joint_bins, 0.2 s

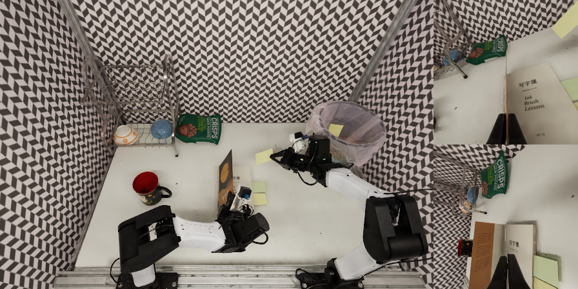R joints 7 91 55 0 -40 40, 409 -148 160, 54 70 -47, 8 -59 -80, 0. L joints -71 100 48 3 -70 -25, 265 22 123, 96 9 -26, -1 -94 -34, 2. Camera -115 69 877, 63 1 -77, 0 -100 -1

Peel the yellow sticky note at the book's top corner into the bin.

133 104 148 93 164 105 0 128 128 128 128 128 128 61
